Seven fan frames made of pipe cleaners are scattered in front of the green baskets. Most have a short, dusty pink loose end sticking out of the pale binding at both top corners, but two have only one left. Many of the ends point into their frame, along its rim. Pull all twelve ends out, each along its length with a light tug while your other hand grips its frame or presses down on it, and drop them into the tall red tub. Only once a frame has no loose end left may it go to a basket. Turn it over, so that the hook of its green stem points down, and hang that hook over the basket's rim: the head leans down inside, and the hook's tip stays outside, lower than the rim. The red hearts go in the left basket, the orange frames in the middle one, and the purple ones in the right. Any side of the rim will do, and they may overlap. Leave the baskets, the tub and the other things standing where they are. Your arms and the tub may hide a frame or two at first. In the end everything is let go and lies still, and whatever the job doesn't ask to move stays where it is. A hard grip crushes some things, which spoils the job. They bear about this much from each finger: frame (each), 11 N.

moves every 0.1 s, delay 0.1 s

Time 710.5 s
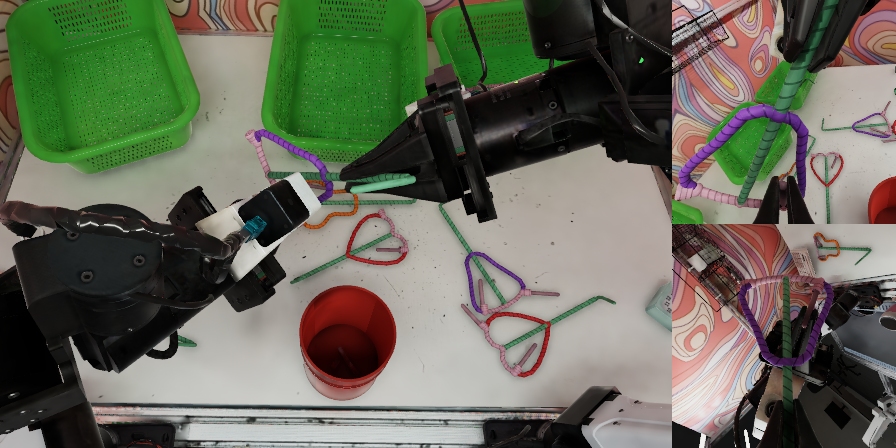C563 R502580299410541489540573444007 L493599303568527569555543429004

R500501503 L508466491501500496500
R500501503 L509460490501501494500
R500501503 L508460490501500494500
L503481496
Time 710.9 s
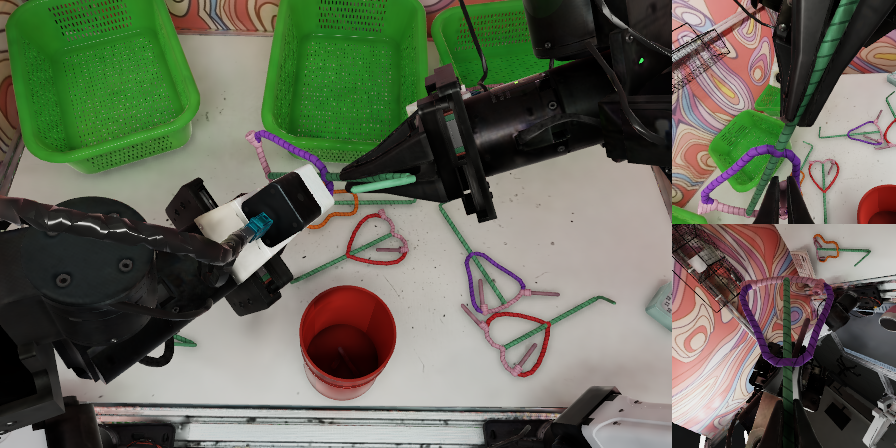C563 R502580299410542490540573444007 L496589299570524567554543428004

L501500500498498502500
L499509503497497503500
L500508503498498502500
L500506502498498501500
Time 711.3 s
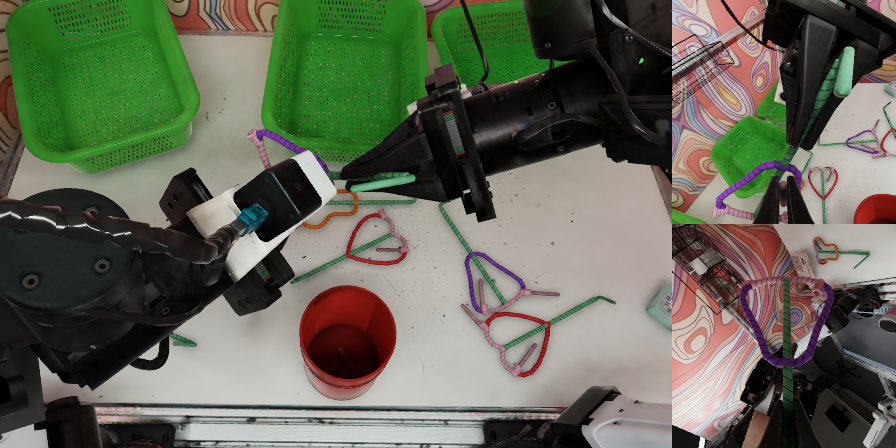C563 R502580300410542490540573444007 L497585298570523567555543428004

L500505502
L500505502
L500504502
L500502501
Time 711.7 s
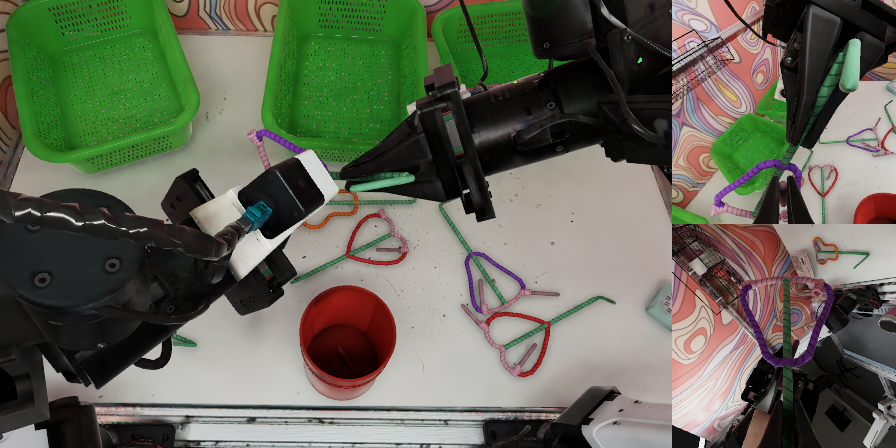C563 R502580300410542490540573444007 L497586299569524568556542428004

hold
hold
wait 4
R501502513505500499500 L498498495
R503506526509502497500 L495496490
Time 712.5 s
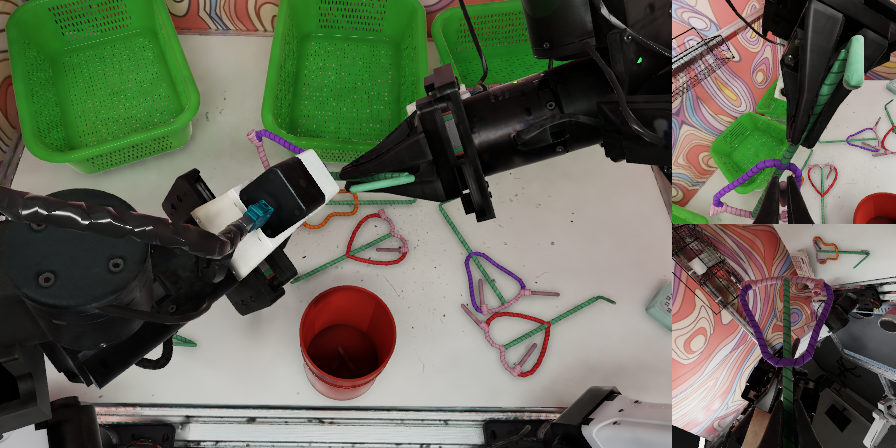C563 R502580300410542490540573444007 L497586299569524568556542428004

R506511538513504495500 L494497487499500502500
R511516544515505493500 L492496486
R514518546516506491500 L492495488499500502500
R512513534514504493500 L492494492
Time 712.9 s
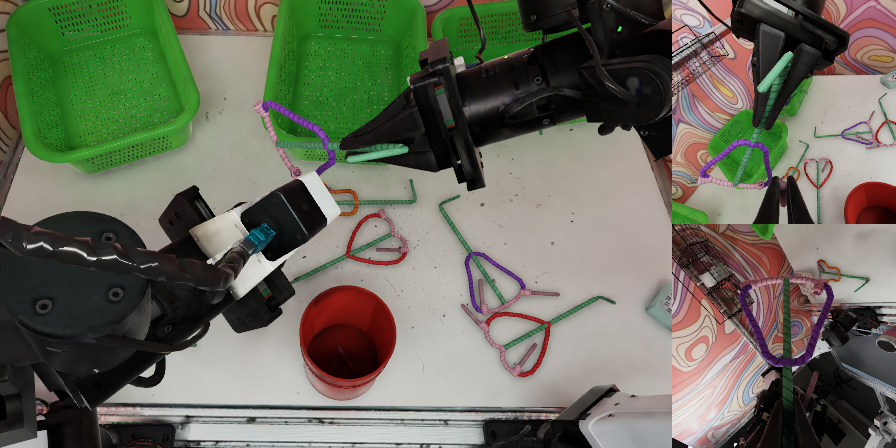C563 R503582310411546496541576450007 L496588295569527567553543427004

R515515533513504492500 L494498494499500501500
R518517534513504490500 L497502494499500502500
R522519541513505489500 L499505493499501503500
R519517533510504490500 L499504494
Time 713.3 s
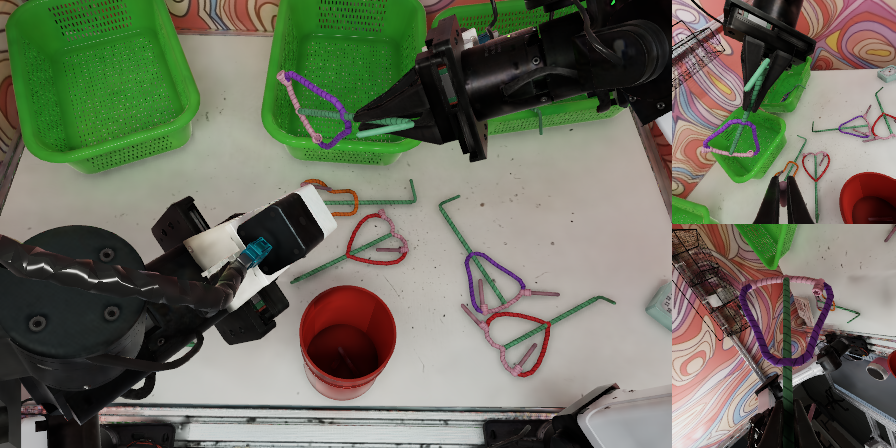C563 R507586320414551505544578456007 L495589293569530566552544426004

R521519531509504489500 L501508496498501503500
R525518531509504488500 L503513497498501504500
R529520536510504487500 L506518496497501506500
R525518529508504489500 L506516496498501505500
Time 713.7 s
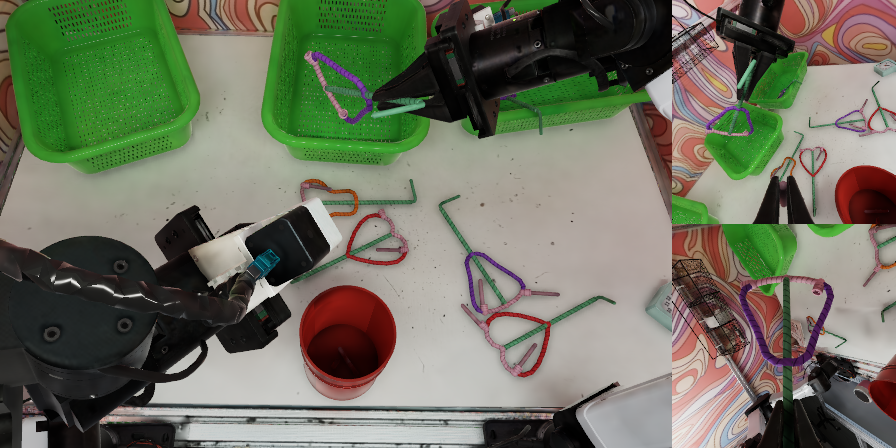C563 R512590330419557512549578460007 L496591292568533565550544425004

R525520527508502488500 L506518496497502505500
R527520528509501487500 L505519497497502505500
R531521533510501486500 L506522496497502506500
R527519527507501488500 L506520496497502506500
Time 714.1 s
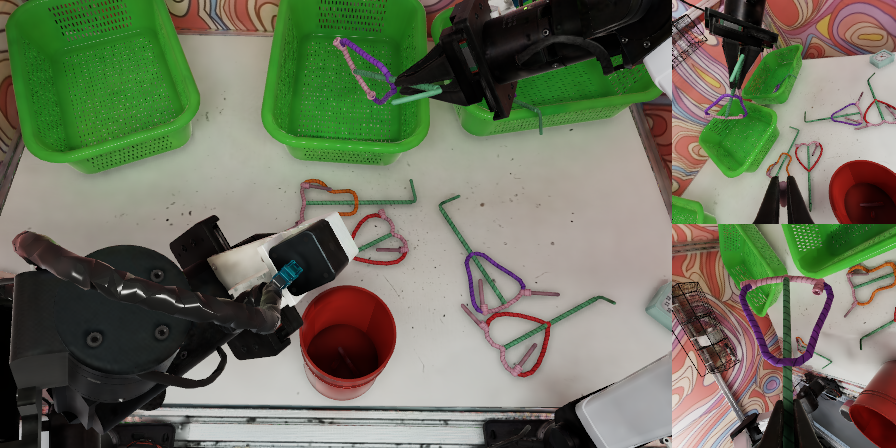C563 R519595339425563519555576464007 L497594291567537564547545424004

R529520526507500487500 L507519494496503505500
R530520526508498486500 L507517494496503505500
R534521530510497485500 L508518493496504505500
R529519524508498487500 L507516493496504504500
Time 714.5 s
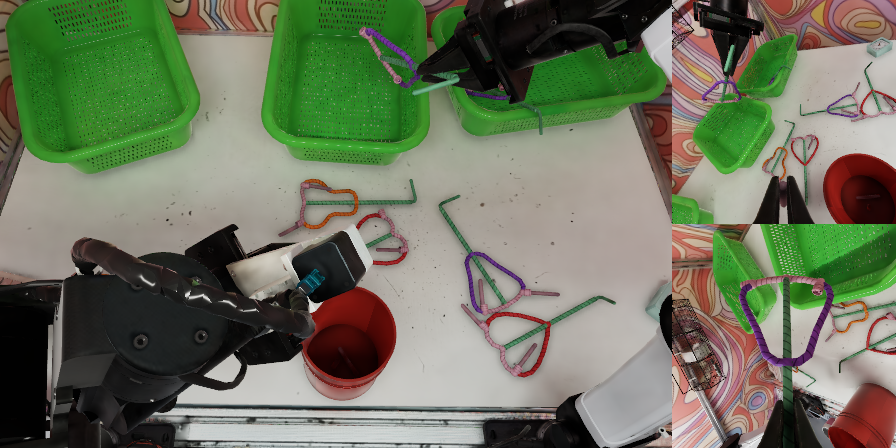C563 R526599348431569523562572469007 L499599290566542562545545423004

R530520523507497486500 L507514492496504503500
R532520524508495486500 L507514491496505503500
R536521529510494484500 L509516491496505504500
R530521521507495486500 L507515492496504504500
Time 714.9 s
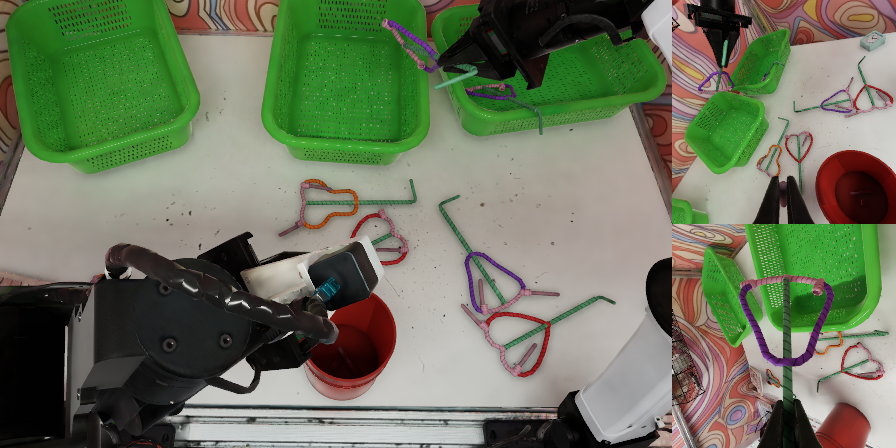C563 R534604356438574527570568477007 L500601289566545560542544421004

R532522520506494486500 L507515492496504504500
R533521521507493485500 L507513491496504503500
R537522526508493484500 L508513491495505503500
R531520519506494486500 L507511492496504502500
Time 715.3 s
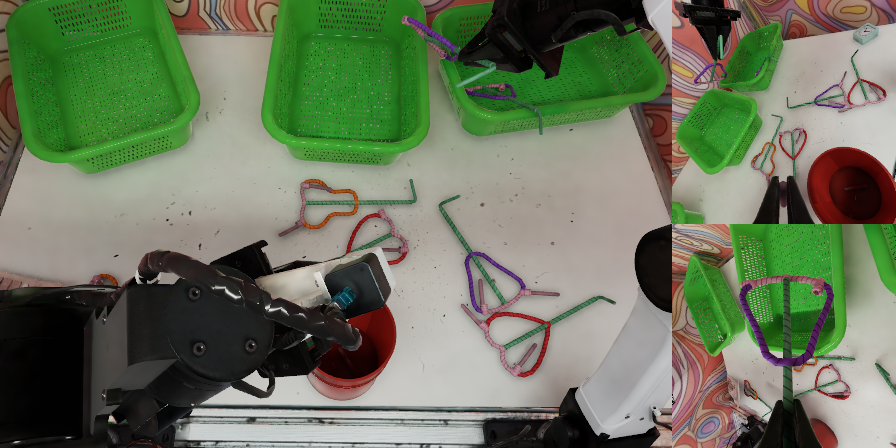C563 R542609363445578530578561485007 L502605288566549557539544419004

R534522518505494485500 L506511492496504503500
R535522518505493484500 L506510491496504502500
R540523523506492483500 L507511491496504503500
R534521517504494486500 L506509492496504502500
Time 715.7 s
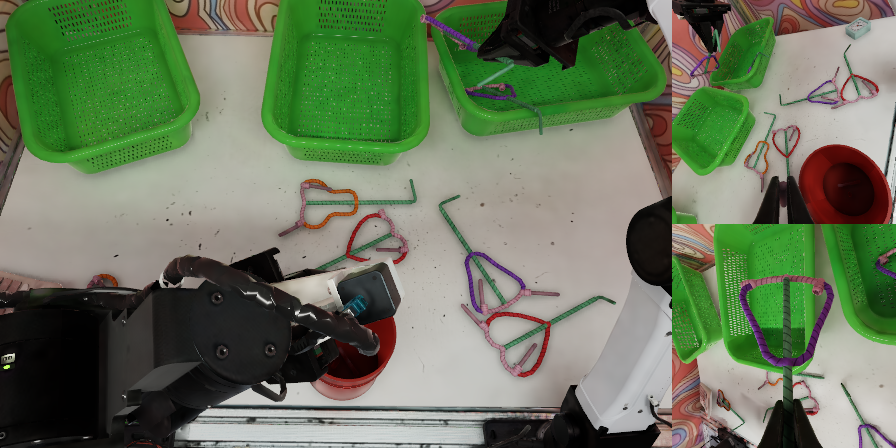C563 R550614370452582532585552494007 L503607286566552555536542417004

R536523515503494485500 L506509492496503502500
R537522515503493484500 L506507492496503502500
R542523519505492482500 L506508491496504503500
R534521514503494485500 L505506493497503502500
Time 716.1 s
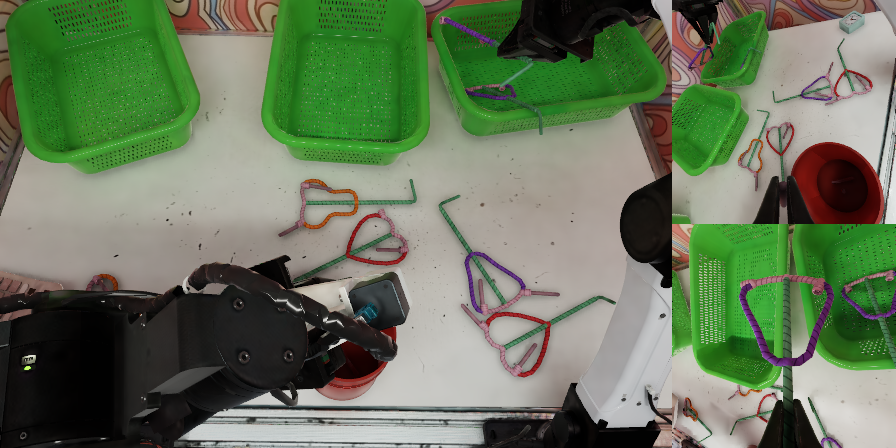C563 R560619376460585535591542502007 L505610285565556552533541415004

R537523512502494485500 L505504493497503501500
R539522515503494484500 L506503492497503501500
R544523519503493482500 L506505492497503502500
R537521514502494485500 L505503493497503501500
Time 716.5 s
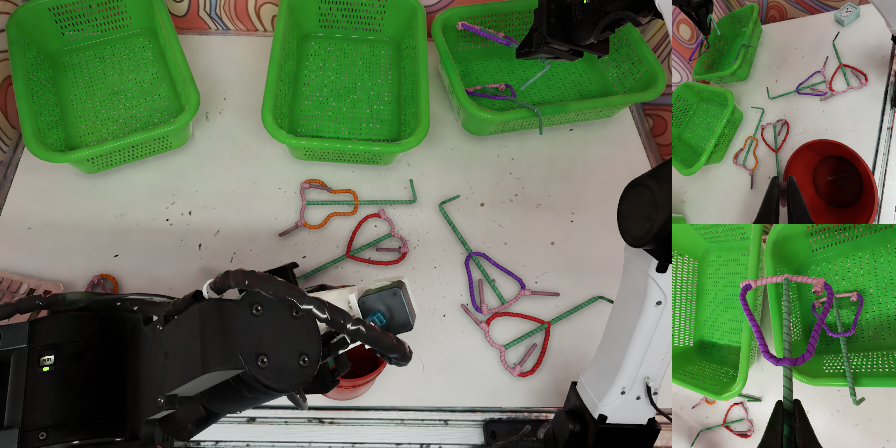C563 R569624381469588536595530509007 L506613284564558550531540414004

R539523512501494485500 L505503493497503501500
R540525510500493484500 L505503493497503500500
R544527513501493483500 L506506493497503501500
R537524511500494485500 L505505493497503501500
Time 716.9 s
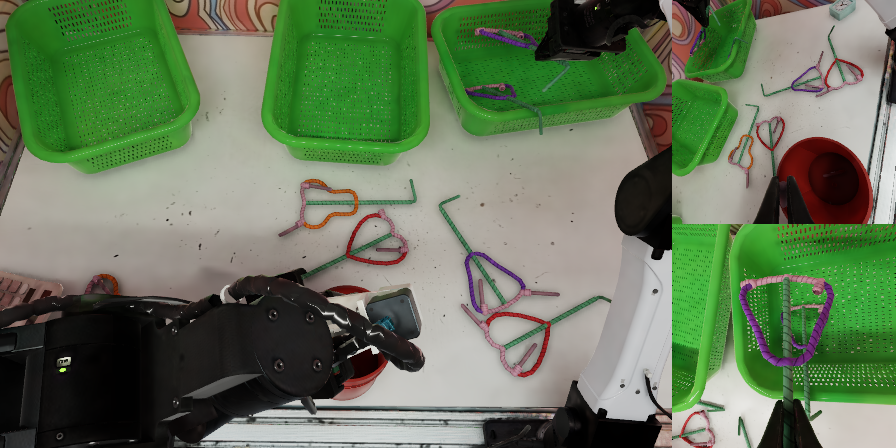C563 R579629385478590537597518515007 L506615283563561549529539413004

R536528508499495486500 L505510493497503501500
R535528509500494486500 L505515493497503502500
R531526507500495488500 L504516493497503502500
R522532504499497491500 L504514494498502501500
